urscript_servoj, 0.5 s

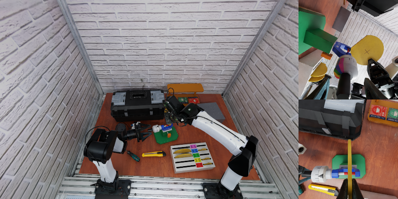R joints 46 102 102 -60 15 25, 339 -20 234, 50 16 -85, 28 -96 -1, 4. L joints -8 103 22 76 64 -112, 299 108 140, 30 -95 -4, 44 11 89, 55. Camera -91 82 894, 65 3 -76, 3 -100 -2
servoj([0.8092, 1.7833, 1.7782, -1.0511, 0.2641, 0.4391]) # right
rq_move(243) # right
servoj([-0.1348, 1.7932, 0.3858, 1.3226, 1.1253, -1.9551]) # left
rq_move(97) # left

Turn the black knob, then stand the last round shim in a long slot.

servoj([0.8109, 1.8052, 1.7698, -1.0545, 0.2650, 0.4406]) # right
rq_move(255) # right
servoj([-0.1348, 1.7947, 0.3879, 1.3226, 1.1253, -1.9551]) # left
rq_move(95) # left
